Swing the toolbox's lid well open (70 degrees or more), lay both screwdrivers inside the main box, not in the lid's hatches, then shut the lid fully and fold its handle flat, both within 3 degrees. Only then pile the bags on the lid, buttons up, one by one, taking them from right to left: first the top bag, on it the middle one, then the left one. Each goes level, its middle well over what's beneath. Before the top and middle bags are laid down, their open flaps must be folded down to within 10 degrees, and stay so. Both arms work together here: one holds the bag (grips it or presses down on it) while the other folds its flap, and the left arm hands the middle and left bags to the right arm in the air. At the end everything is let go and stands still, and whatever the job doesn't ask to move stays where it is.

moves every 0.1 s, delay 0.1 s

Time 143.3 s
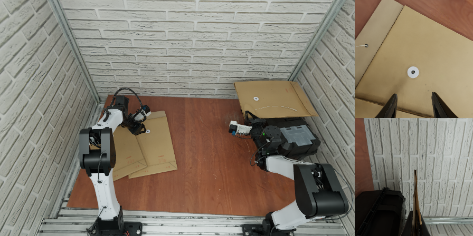C551 R581665401483500598499400499004 L454706403541586530564496423048

R510527501495501501497 L500492503
R509524501495501501497 L500493502
R507523500495502501497 L500494501
R506522501495502501497 L500494501
R506523501495502501497 L500494501
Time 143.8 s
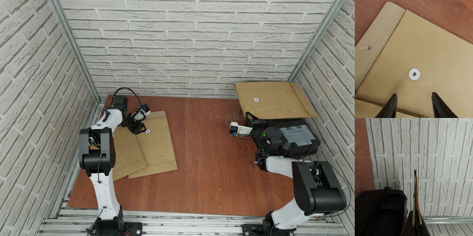C551 R582666401482499598499400499004 L454705404542585531564496424048

R506524501495501501497 L500494501
R506524501494501501497 L500494501
R506521501494502501497 L500495501
R504511500497501500497 L500496501
R502505500
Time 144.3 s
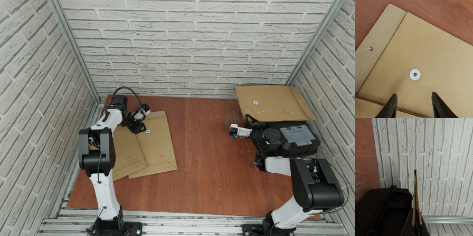C551 R583671401483502599500400502004 L454704404542585532565497424048

R502504500
R501503500 L500502498
L500502498
L500502498
L500502499
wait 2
R500501500500500500516 L504512502
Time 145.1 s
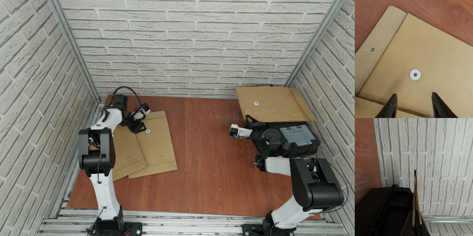C551 R584672401484503599500400503004 L454704405542585532565497424048

R500502500500500500516 L509523506
R500503500500500500532 L511534509
R500503500500500500520 L514545510
R499503499500500500527 L512550506
R499502499500500500518 L507550503496500500500
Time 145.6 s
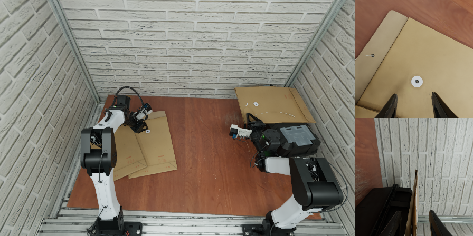C551 R584673401484504599500400504043 L457707407542584535564499423048

R499502496500500500509 L503544502
R498501493 L501540502
R497500484 L501535500
R496496478 L501530498
R495490476 L501525498
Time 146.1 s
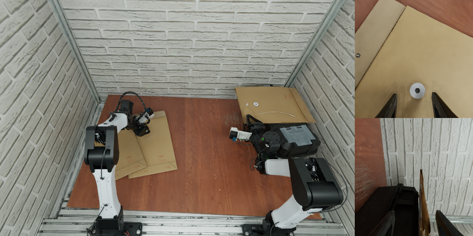C551 R584676398484507598499400507056 L458715408542584534564499423048

R494486480504500500500 L501523498
R494488484503500500500 L501524497497499500500
R496490487 L501524497497499500500
R497491488 L501522496496500500500
R497492489 L501514498
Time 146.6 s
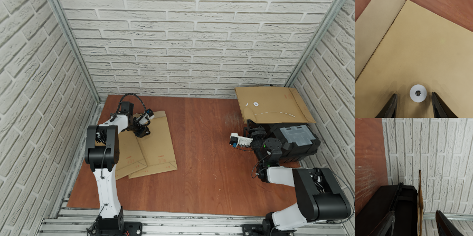C551 R583675391483505598499400505056 L458719408542584534565498424048

R497495490 L501507498
R497495490 L501507498
R498496491 L501507498
R498496494 L501506498
R498496496 L501506498
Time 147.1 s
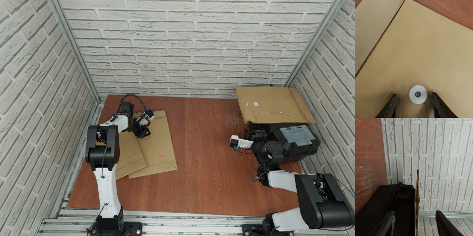C551 R582674387483504598499400504056 L458719408542584534565498424048

R498497498 L501507498
R498497498 L501506498
R498497498 L501506498
R498497498 L500506498
R499498498 L500506497
L500507497
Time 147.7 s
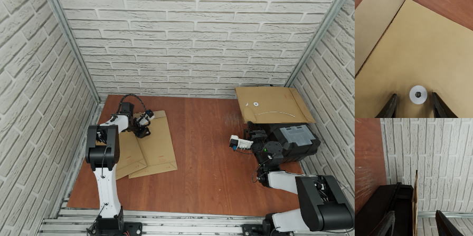C551 R581673387483503598500400503056 L458719408543584534565498424048

R501502500 L500506497
L501506497
L500507497
L500507497
L500507497
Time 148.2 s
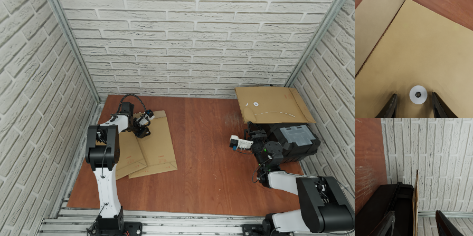C551 R582673387483504599499400504056 L458719408543584534565498424048

L500506497
L500506497498500501460
L500506497498500501460
L499507497498500501471
L498507497498500502478
L498507497498500502478
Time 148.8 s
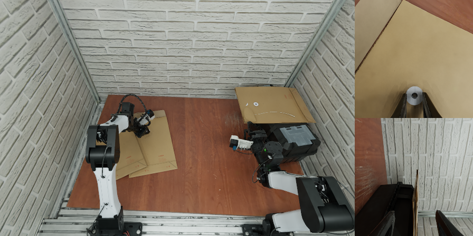C551 R582673387483504599499400504056 L459719408544583534564497423023

L498506497498500501478
L498506497
L498506497
L498506497
L498506497
L498506497
L498506497
L498506497
L498506497
L502501504499497501490
L506495510499495501490
R491501498501499500478 L511494518499488500490
R483502495500498500478 L513494523499483500490
R476503493500496500470 L514494528500477500490
R475506492500496500481 L514493531500474500490
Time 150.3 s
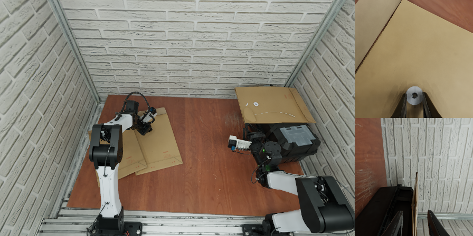C551 R578673386481504598499400504030 L463719413539584537571498430023

R471506490500496500490 L511485528500475500490
R465506489500496499500 L507478524500478499490
R467507490499497499500 L502474518501482499490
R468509491499497499500 L497465512501486499490
R468511491499498499500 L495457508502489499490
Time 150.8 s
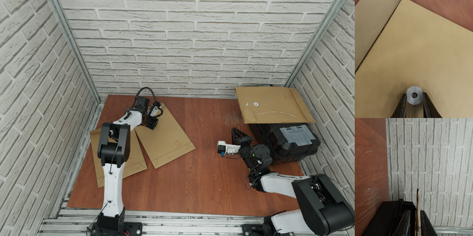C551 R563674382471504596498400504016 L468718421528586544586498449023

R464512491498497499500 L496450506503492499490
R473508493 L498453504504494498490
R474505495500499500500 L496451502505492498490
R471504496500499500500 L493448501506489498490
R462504495500497500500 L490441502507486499490
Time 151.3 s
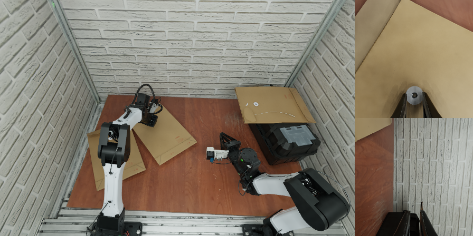C551 R549679378465508593496400507016 L466715421522588542591497458023

R470499497 L491440504509488498490
R471498498502499501500 L490440504509487498490
R469500498502499501500 L489442503509486498490
R460502496501497501500 L487443501509484499490
R469501497 L489446502509487499490
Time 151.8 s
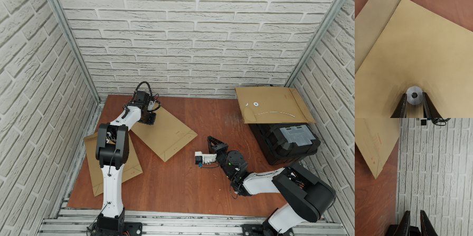C551 R535682375458510590494400508016 L462710421515588544596497473022

R470500497501498501500 L488446501509486499490
R468501497501498502500 L488447499508485499490
R459503495501496501500 L486447498508484499490
R467503496500497501500 L489448499508487499490
R468502497500498502500 L489446500509486499490
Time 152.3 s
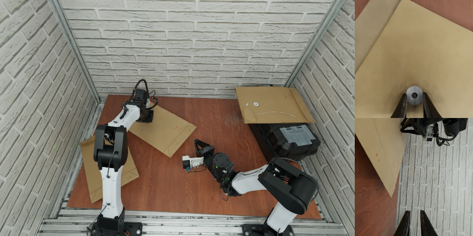C551 R520684372452510587492401507016 L458705420506589546599499489022

R466503497500498502500 L488445500509485499490
R458507495500497501500 L487443500510483499490
R467507495 L489444501510487499490
R469507495499498501500 L490445500511486499490
R467507495499497501500 L491448499510485500490
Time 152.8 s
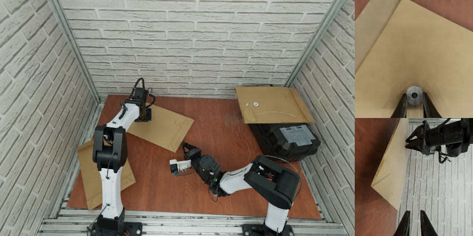C551 R505686369446510584492401506016 L454702418497589546600500506022

R459509494499496501500 L490449498510483500490
R466510494499497500500 L492450499510486500490
R467513493498497500500 L492452498510486499490
R465514493498497500500 L492454497510485499490
R458515492498495500500 L493454496510483499490
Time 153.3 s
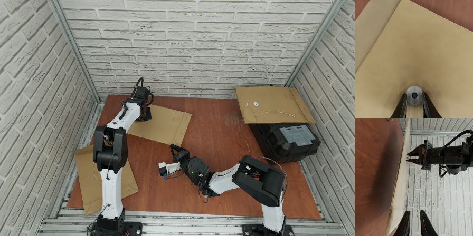C551 R492687367441508581493400505016 L452700417488589545598502522022

R467514493498496499500 L495454498510486500490
R467515493498496499500 L495455498510485500490
R465516493498496499500 L493456497510484500490
R456517491498495499500 L492460495510482500490
R465517491498496498500 L493462496509486500490
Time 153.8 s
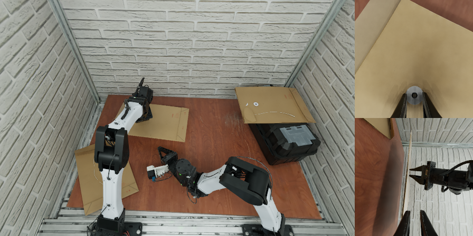C551 R477689364436507577494400504016 L451698415479588543593503538022

R466517491498496498500 L493463496509485500490
R464518493498496498500 L493464496509484500490
R457519493498495499500 L493465495508482500490
R466519492498496498500 L494468496507486500490
R466520492498496497500 L493472494506484501490
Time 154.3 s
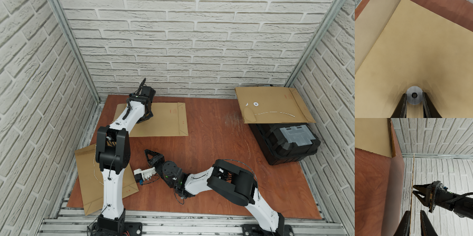C551 R462692362431506573495400503016 L450695413472586542585502553022

R463520494498496497500 L491479492505482501490
R459518496498496498500 L491482491504482501490
R457520496498496497500 L491485490504479501490
R457522497497497496500 L491485488503477502490
R467521498497497496500 L491483490503481502490
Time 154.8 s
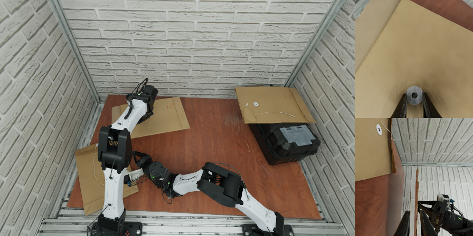C551 R448694362429504570496400502016 L449694411464585537573501569022

R469522502497498496500 L491484488503480502490
R469522505496499495500 L489484485503477502490
R466520511496501496500 L490483488503482502490
R471520512495502495500 L492484490502488502490
R481521508495502495500 L492483492502493502490
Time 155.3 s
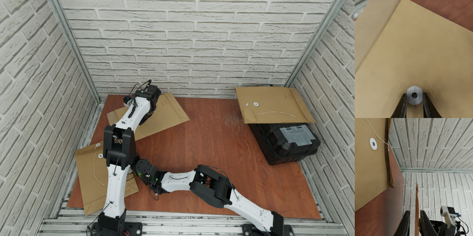C551 R434694365428504569496400502016 L448694409456585529556501583022

R487523509495503494500 L494482495502496502490
R491523510495503495500 L494482497503497502490
R491521512495504495500 L494483497503498503490
R494521511495504496500 L495485498502499502490
R496521510495504496500 L497486498
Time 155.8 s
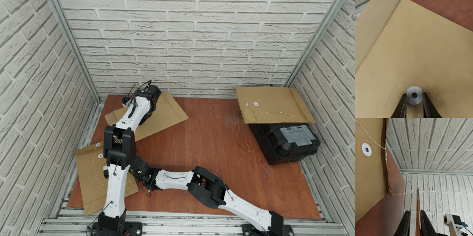C551 R428694368429506570495400504016 L447693408454584527552501585022

R498523509495504496500 L498487499
R498524510495503495500 L498490498
R498526511495504495500 L499493498
R499526512495504495500 L499493498
R501526511496504495500 L500493499
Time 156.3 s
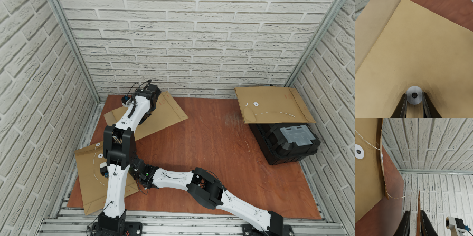C551 R425692370430507571495400505016 L446692408453584527552501586022

R503527509496503495500 L500494499
R505528508496503495500 L500497499
R505530508496503495500
R505531507496502494500
R505531507496502494500
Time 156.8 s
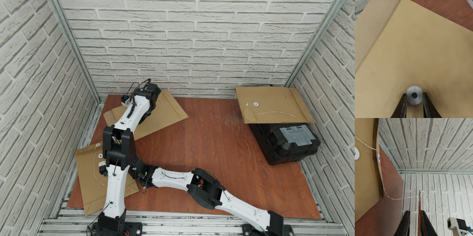C551 R424691371431506572496400505016 L446690408453584529552499586022

R505530507496502494500
R504528506496502495500 L499501498
R504524504496502495500 L499501497
R503514503498502497500 L499501497
R501497502 L499501498499501501491
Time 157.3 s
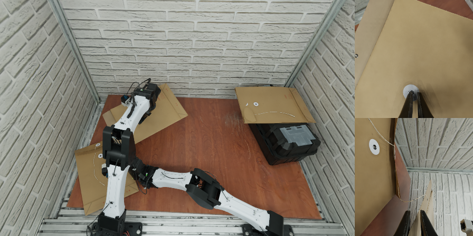C551 R426702372433515573488401510016 L446689408454584529551499586005

R497478498502500505500 L500503502
R494470495503498507500 L500505503
R500500500500500500500 L500500500500500500500
R500500500
hold
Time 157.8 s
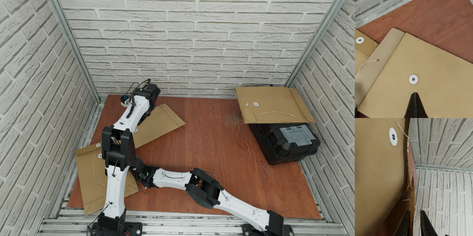C551 R427707374435519574485402512016 L446689406453584527552501585000

R499499498
R499499498
R499499498
R499499498
R503498493 L501508500500499500517
R508497488 L501516500500499499517
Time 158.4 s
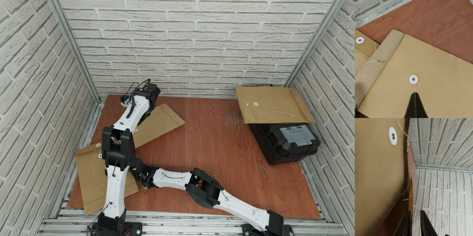C551 R428707374435519574485402512016 L446689406453584527552501585002

R514494483500500500508 L502524500501498499530
R515481479501499502508 L503526501502498498518
R516477473502499504508 L505524504504498497527
R515475470502498505500 L506521506506497497518
R515468472503498507500 L506512507506498497509
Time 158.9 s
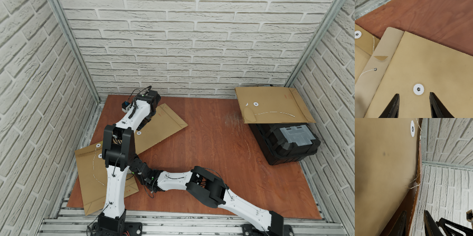C551 R436711369437524574480403514026 L445699404452584523551506586047

R514464477504498509500 L506505508506498497500
R512460484504498510500 L506500507505499497500
R506461491504499510500 L505499505504499497500
R505461493504499510489 L505499504503499498500
R504464493504498510489 L505499503503499498500
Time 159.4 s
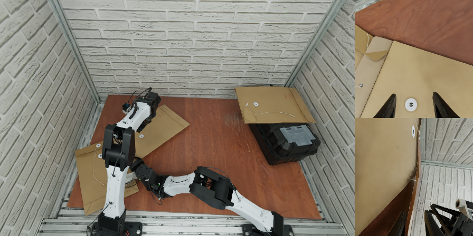C551 R442709362436522574481403513024 L446702405452584525550503586051

R506467492503498508494 L504500502502499498500
R505468493503498508500 L504500501
R504467493503498508500 L502500500
R503467493504498508500
R503468493503498508500
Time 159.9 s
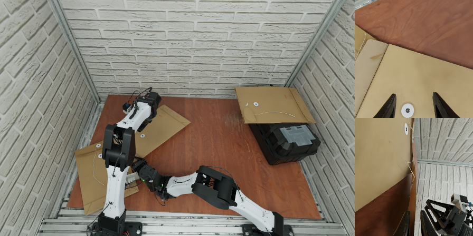C551 R446706361435519574485402512016 L446701406453584527549500587051

R502470493503498507500
R500472494503498507500
R498474495503498506500
R498476495503498506500
R498477495502498505500
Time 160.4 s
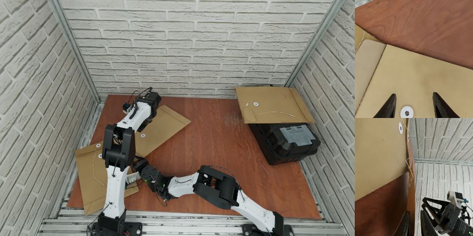C551 R447703361435516574487401511016 L447701406453584527549500587051

R498478495502498505500
R497480495502498504500
R497484496502498503500
R498494496
R499502497
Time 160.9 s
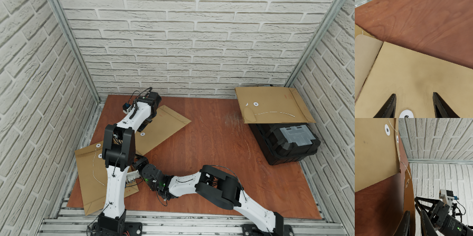C551 R447697360434511574492401509016 L447701406453584527549500587051

R500506498
R500505500
R500504500
R500504500
R500503500
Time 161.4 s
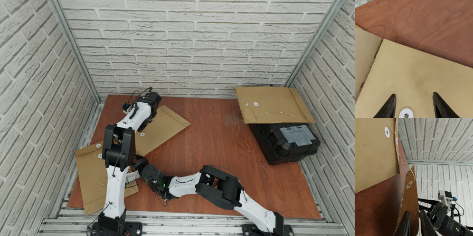C551 R446697360433511573492401508016 L447701406453584527549500587051

R500504500
R500503500
R500503501
R500503500
R500503500
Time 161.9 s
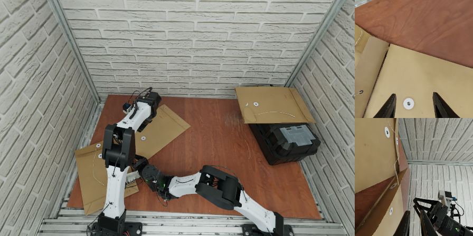C551 R446697360433511573492401508016 L447701406453584527549500587051

R500503500
R500503500
R500503500
R500503500
R500503500
R500502500
hold
R509502492499498500500 L508503494500496500500
R518502484499496500500 L516506488500492500500
R524499479500495501500 L522509484500490500500
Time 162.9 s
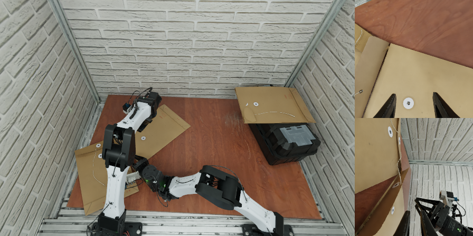C551 R448700359433514573489401509016 L448701405453585526548499588051

R520484480501494505500 L521510484500489501500
R513471484502495509500 L515511487500488501500
R506468490503497509500 L506510492500490502500
R505472492502497508500 L503512494499491503500
R506479492502497507500 L503515495498492503500
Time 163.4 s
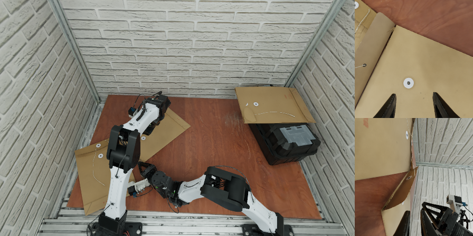C551 R456702352430517569485402510016 L456701400453585524540496592051

R508483492501497506500 L504516495497493503500
R507483492502498506500 L504516495497494504500
R506482493502498506500 L503516495497495504500
R506480493502498506500 L503516495497495504500
R506480493502498506500 L503515495497495504500
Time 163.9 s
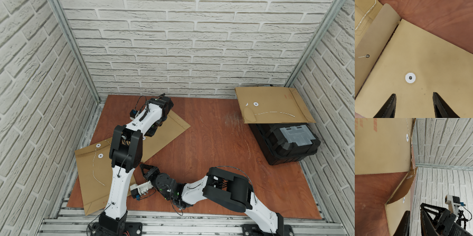C551 R459702349428517567485402510016 L458702398452585521534496594051

R504480495502499506500 L502514497497496504500
R502481497502499506500 L500514498497497504500
R500482498502499505500 L498513499497498504500
R501483500501499505500 L497513499497499504500
R501483500501500505500 L497513500497499504500
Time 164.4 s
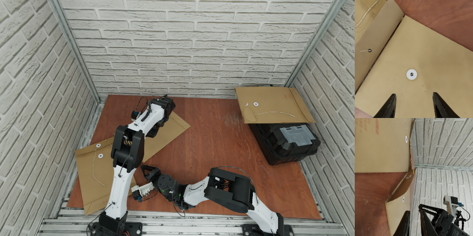C551 R460702347427516566486401509016 L460702397451585520531496595051

R501483500501500504500 L497513500497499504500
R501485500501500504500 L498512500497500503500
R500490501501500503500 L498507500
R500497501
R500502500
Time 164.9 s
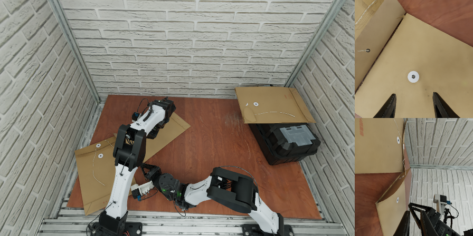C551 R460696347426512566491401508016 L459706397449584517530499595051

R501504500
R501504500
R500504501
R500503501
R500503501
